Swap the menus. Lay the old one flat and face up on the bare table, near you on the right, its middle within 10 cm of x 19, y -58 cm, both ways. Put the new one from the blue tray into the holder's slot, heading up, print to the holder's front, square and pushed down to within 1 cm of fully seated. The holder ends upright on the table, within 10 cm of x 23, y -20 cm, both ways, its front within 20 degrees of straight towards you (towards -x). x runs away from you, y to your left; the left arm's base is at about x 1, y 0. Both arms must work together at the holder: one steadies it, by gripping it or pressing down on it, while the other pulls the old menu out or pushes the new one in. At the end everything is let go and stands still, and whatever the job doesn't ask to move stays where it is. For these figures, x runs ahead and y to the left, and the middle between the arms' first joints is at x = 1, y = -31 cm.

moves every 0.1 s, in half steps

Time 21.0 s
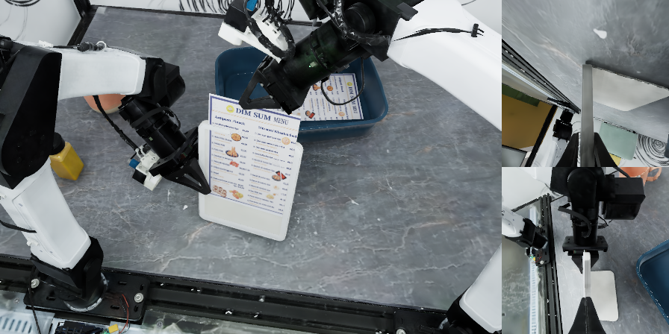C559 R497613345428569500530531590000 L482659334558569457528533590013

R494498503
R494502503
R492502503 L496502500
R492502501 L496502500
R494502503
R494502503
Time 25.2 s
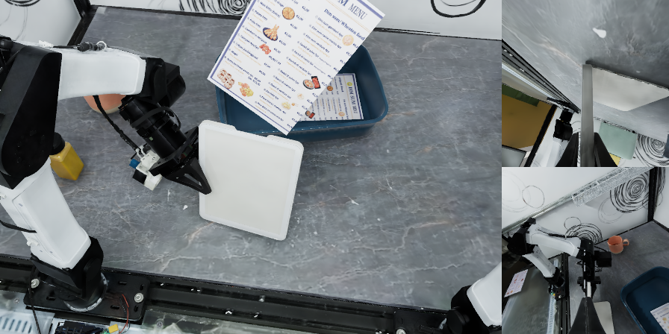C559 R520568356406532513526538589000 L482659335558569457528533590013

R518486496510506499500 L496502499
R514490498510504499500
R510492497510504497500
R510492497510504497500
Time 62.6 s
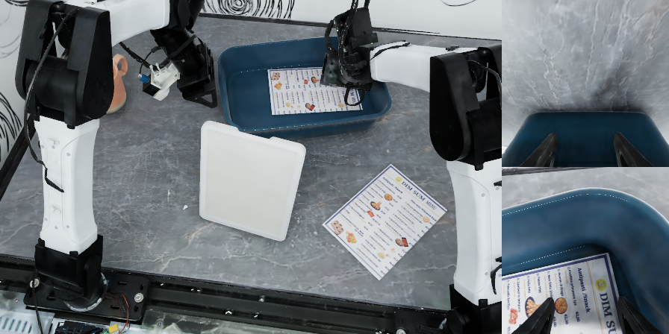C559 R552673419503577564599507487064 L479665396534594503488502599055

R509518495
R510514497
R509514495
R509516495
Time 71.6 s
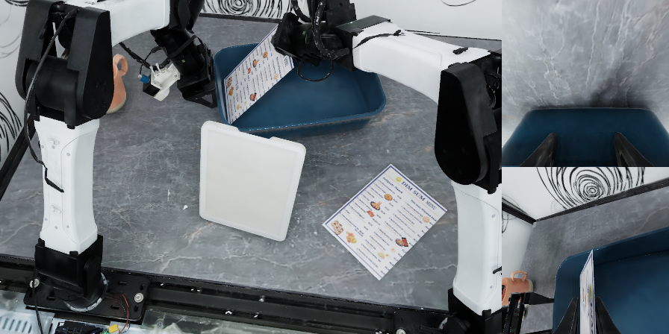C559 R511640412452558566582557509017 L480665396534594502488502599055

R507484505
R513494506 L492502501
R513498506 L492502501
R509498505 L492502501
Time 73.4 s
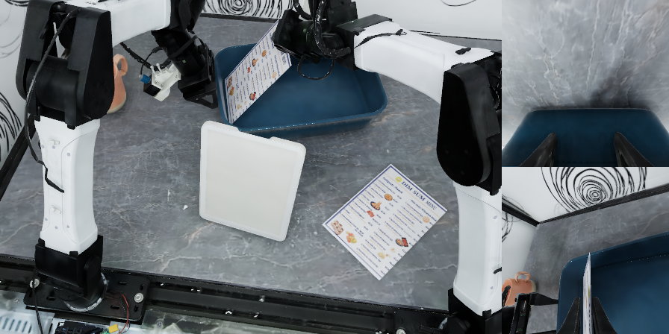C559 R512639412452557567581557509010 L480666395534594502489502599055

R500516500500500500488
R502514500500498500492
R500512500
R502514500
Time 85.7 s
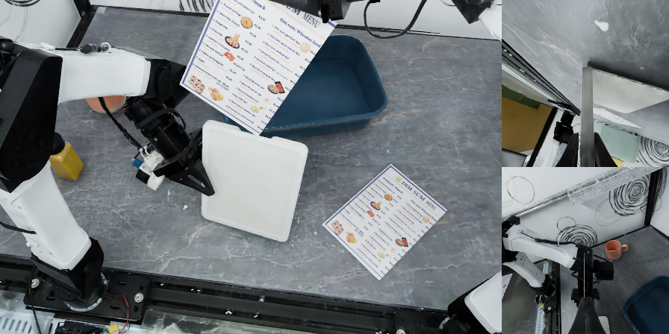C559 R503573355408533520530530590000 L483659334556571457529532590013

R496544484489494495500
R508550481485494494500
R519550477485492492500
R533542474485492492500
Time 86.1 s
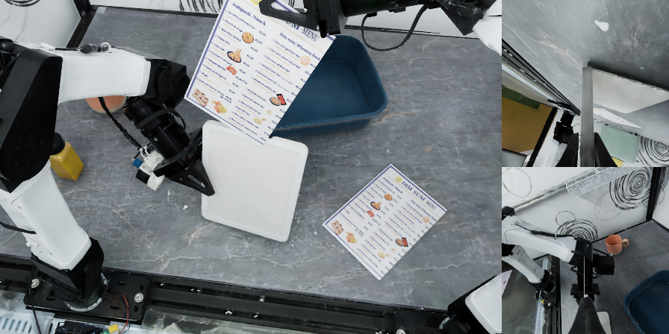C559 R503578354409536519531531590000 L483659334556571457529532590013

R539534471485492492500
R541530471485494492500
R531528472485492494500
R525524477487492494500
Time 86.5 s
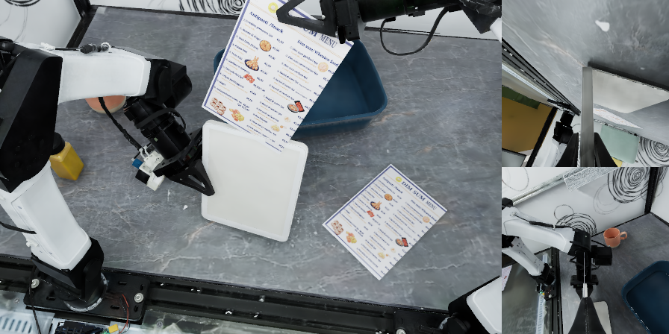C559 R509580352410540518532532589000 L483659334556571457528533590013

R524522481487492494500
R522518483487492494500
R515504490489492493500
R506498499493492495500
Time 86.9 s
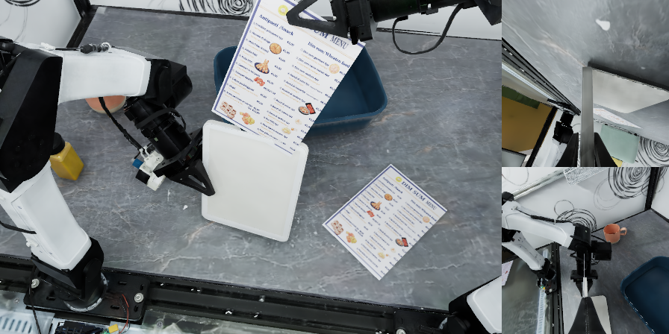C559 R511579351411542517531531590000 L484659334556570456528533590013

R500506502492494497500
R500520500490494497500
R500526500488496497500
R500524500488496497500
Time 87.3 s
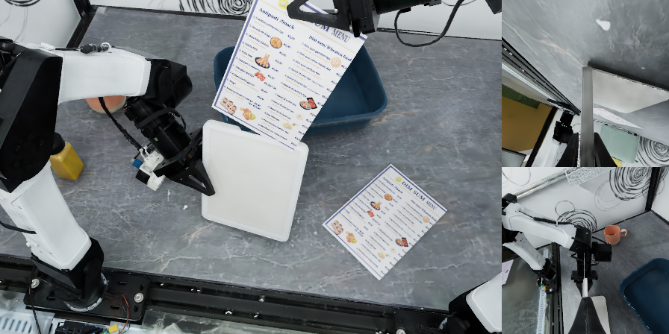C559 R511578351411543516531530590000 L484659334556570456528533590013

R500524502488496497500
R500522502490496497500
R500518500490496499500
R500510498494498501500
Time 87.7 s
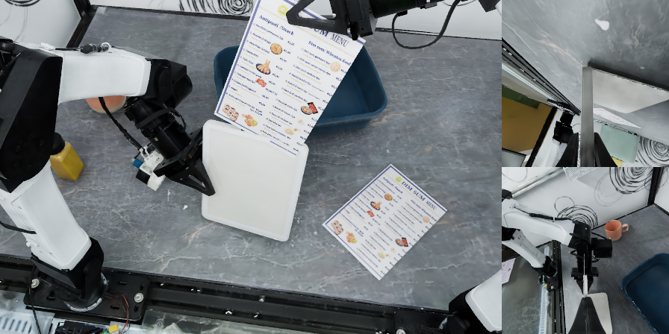C559 R511581352412545514531533589000 L484659334556570457528533590013

R499500494
R499500494
R499500494
R500500496
R500500496
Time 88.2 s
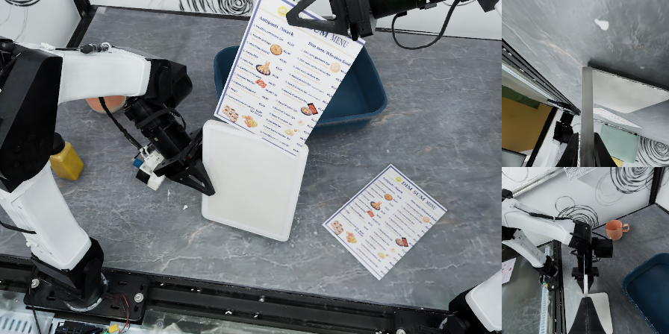C559 R511581352411545513530534589000 L484659334556570457529533590013

R500498496
R500498496
R501496496
R501494496
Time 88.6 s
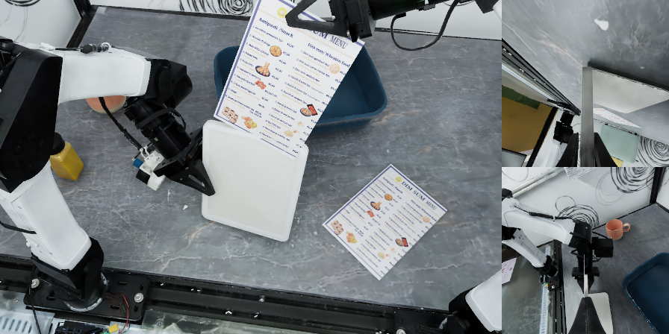C559 R511581352411544513530534589000 L484659334556570457529533590013

R501494496
R501494496
R498504496500500498500
R493514495
R492524497498498496500
R490530499
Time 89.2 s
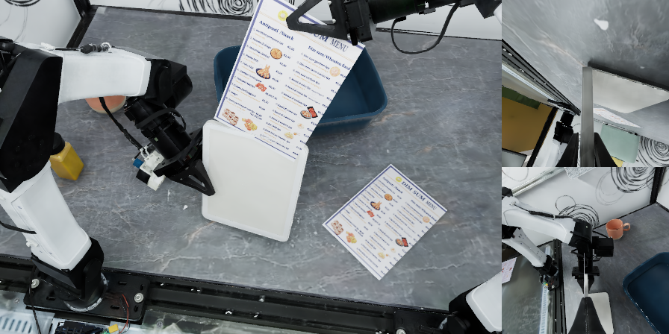C559 R511582352411544513530534589000 L484659334556570457529532590013

R482536500497498490500
R476542499497496488500
R471548497496496484500
R468558500494496481500
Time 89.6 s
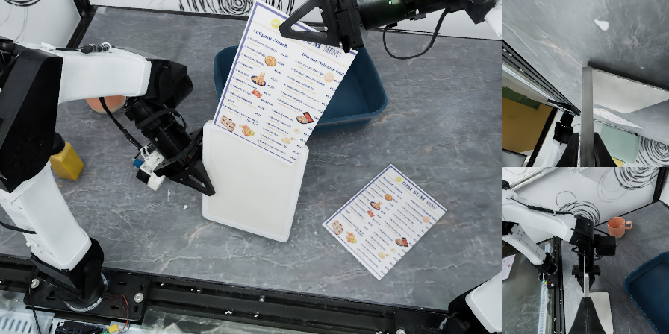C559 R509585350412546512529532590000 L484659334556571457529532590013

R464570502491496479500
R462578503489496477500
R463590496489496477500
R463600492489496475500
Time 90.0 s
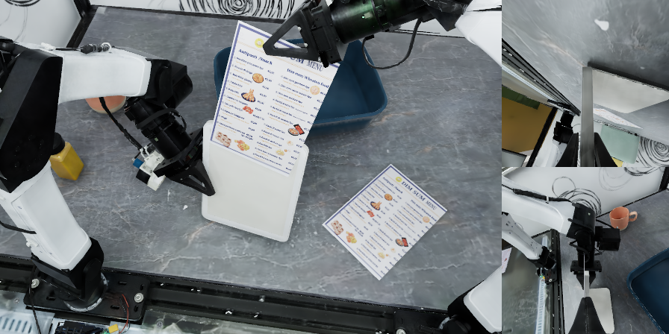C559 R504593349416553508529532590000 L484659334556571457529533590013

R462610489489494475500
R460608489491496477500
R466606486492496481500
R472596485494498485500
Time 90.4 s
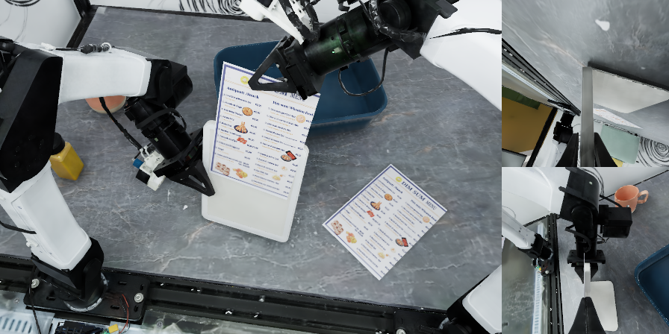C559 R500606346420560503529533590000 L484659333556571456529533590013

R478580487495500489500
R483550494497500492500
R487536496
R489530495
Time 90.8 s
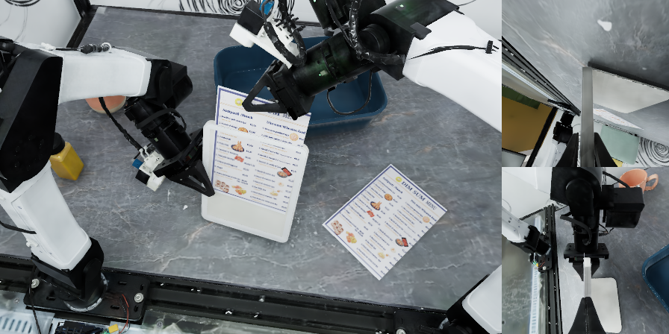C559 R498614344422563501529534590000 L484659333556571456528533590013

R489534493
R489530493
R491524495
R491522495
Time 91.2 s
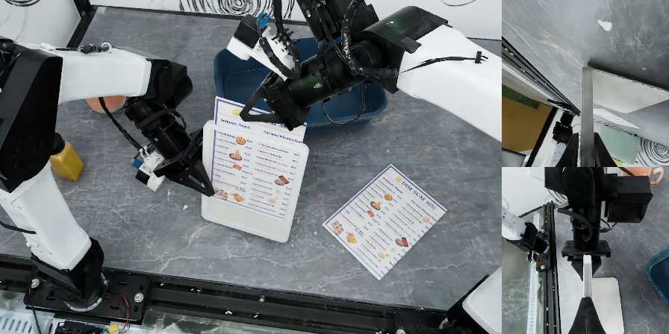C559 R497618343422563501528534590000 L484659333556571456528533590013

R491522495499502494500
R491522495499502494500
R493518495499502494500
R496518497
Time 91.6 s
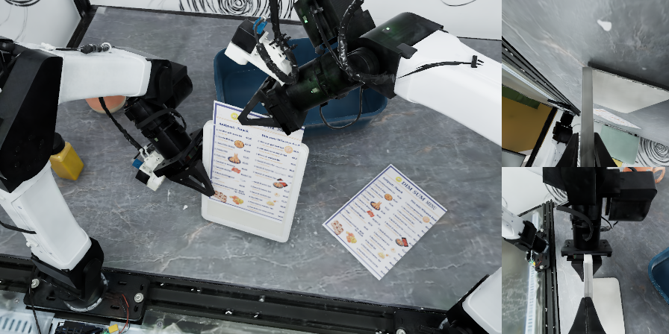C559 R496619343422563501529534590000 L484659333556571456528533590013

R496514499
R498512498
R498512498
R498512496
R498512498
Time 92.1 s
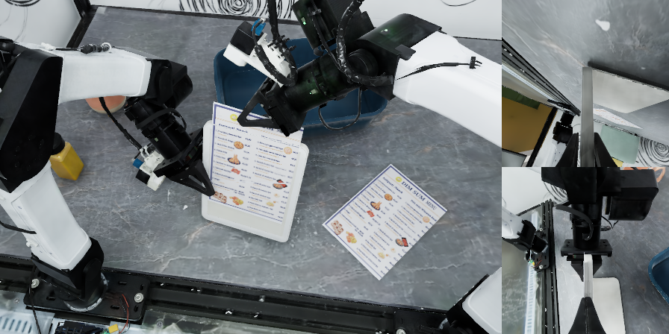C559 R496620342423564501529533590000 L484659333556571456529533590013

R498510498
R500508500
R500506500
R500506500
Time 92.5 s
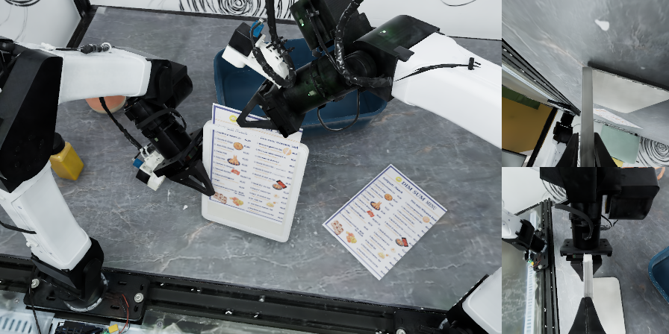C559 R496620342423564502530533590000 L484659334556571456529533590013

R500506500
R500506500
R500506500
R500506500
R500506500
R500506500
R500506500
R500506500
R500506500498500498514
R500506500498500500509
R506498501502500500516
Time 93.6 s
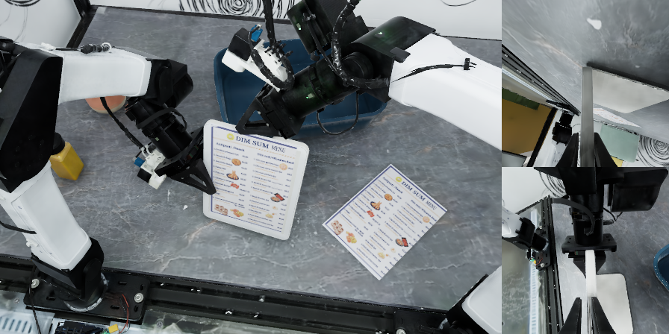C559 R496622341425566500531536588012 L484659335556571458529531591013

R511482509508498503508 L497498492
R526460513511498505513 L497498490494500503514
R538440513513498504508 L495498491
R549420518515498506511 L487496494496500502526
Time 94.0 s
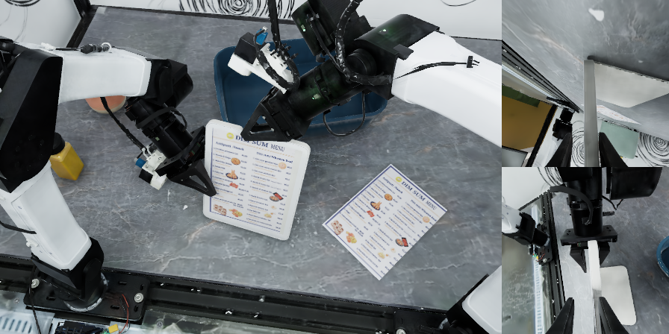C559 R499622341427568497533540585027 L485658334558569457529532590028

R551404518519496510507 L474500499499500506515
R550404510519494510511 L457498507501502508508
R547412504519494508508 L449496510503504508500
R538422501519492508505 L447496509503506508500
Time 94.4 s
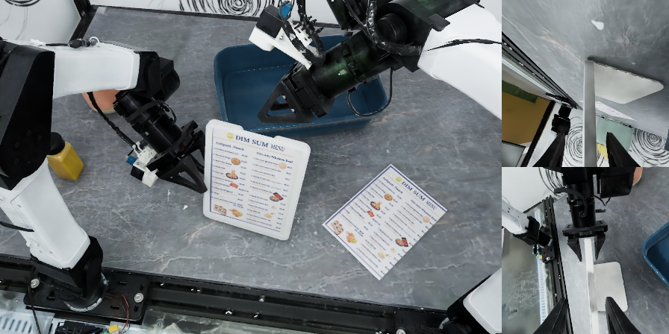C559 R506614343426567498534540585040 L481656337561567459526532591040

R528438501519492508500 L458504499503508510500
R518452500519494508500 L461508493501510512500
R510458501519494508500 L463510494501512512500
R509458505521496507500 L461510497502510514500
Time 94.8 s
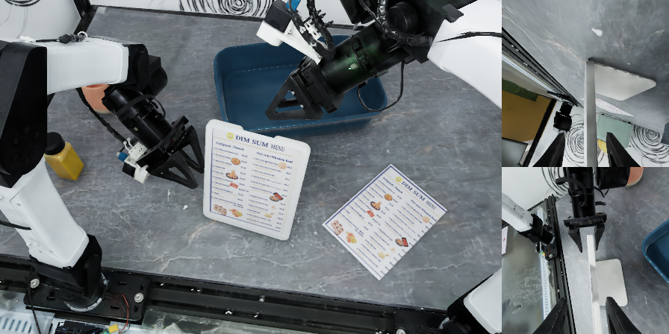C559 R508612342426567496533541585040 L477654338562567459527531591040

R507458505521496507500 L462510499502510514500
R507458507521496507500 L461514495500510514500
R505460507519496508500 L461514495500510514500
R503472508515498506500 L461514495500510514500
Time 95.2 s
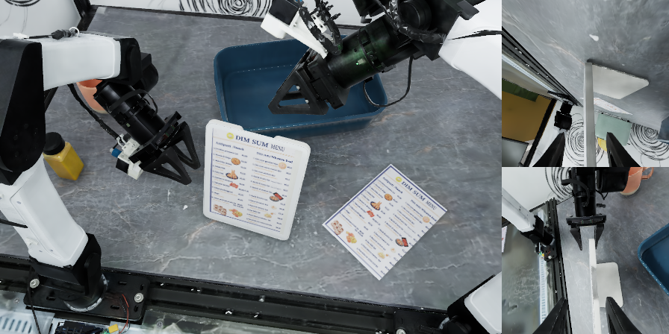C559 R509607342424565500530536588040 L475653339563567459527531591040

R501488506508498503500 L467516492500510514500
R499500504 L473516491500510514500
R497504504 L476518489498510514500
R497504504 L479518491498510516500
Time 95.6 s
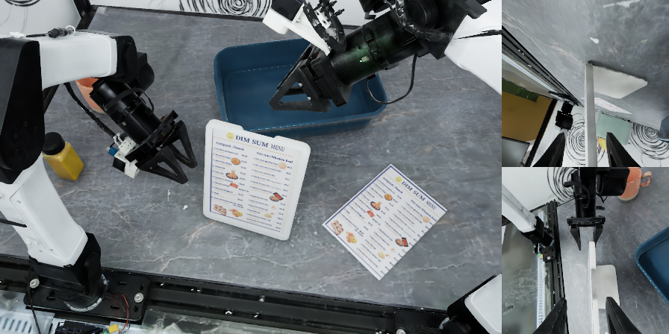C559 R509606342424564501529533590040 L473653339562567459527530591040

R499504504 L479520491498508516500
R499504504 L479520493500508514500
R498506502 L481516492499508512500
R498506502 L485514492499506510500
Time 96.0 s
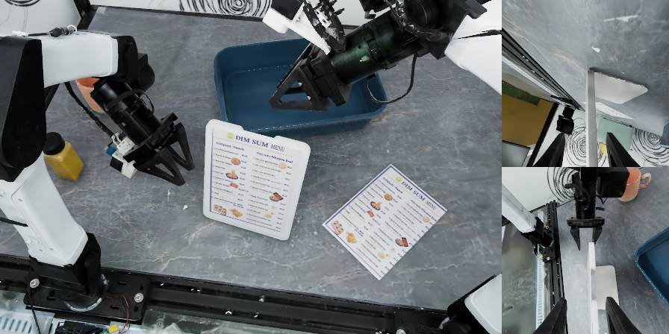C559 R509606342423564501529533590040 L472654338559569457528532590040

R498506502 L491508495499504508500
R498506502 L496504497
R500506502
R500506502
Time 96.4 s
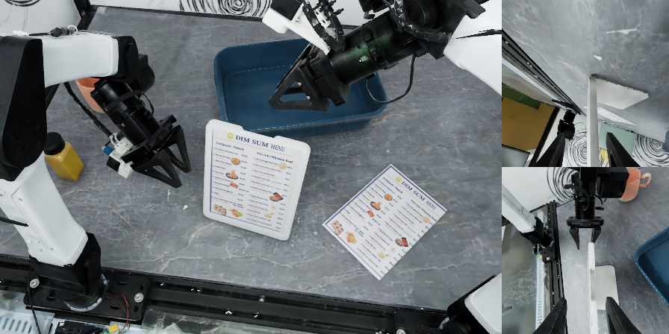C559 R509606343423564501529533590040 L470655338556571457529533590040

R500502500
hold
hold
hold
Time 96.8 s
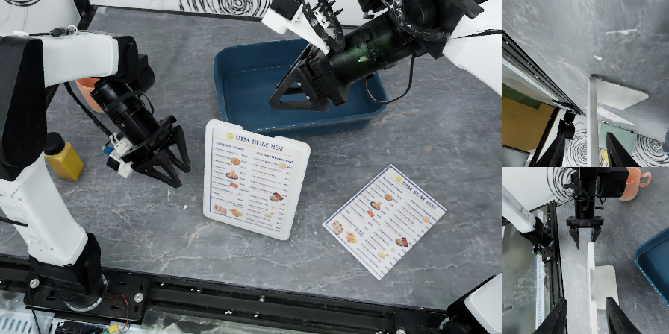C559 R509607343423564501529533590040 L470655338556571457529533590040

hold
hold
hold
hold
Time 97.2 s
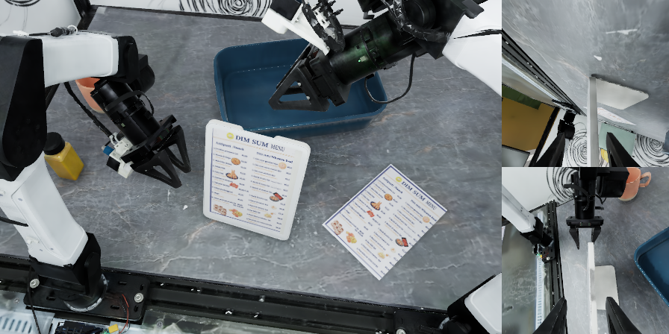C559 R509607343423564501529533590040 L470655338556571457529533590040

hold
hold
hold
hold
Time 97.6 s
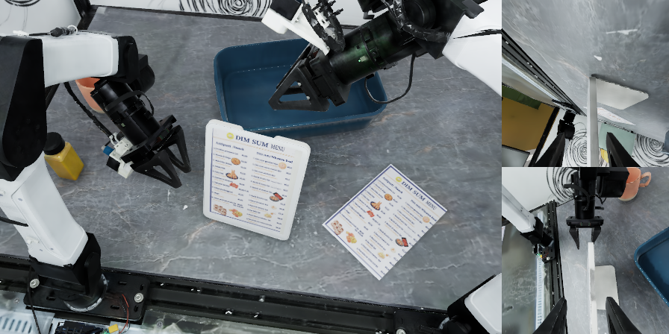C559 R509607343423564501529533590040 L470655338556571457529533590040

done
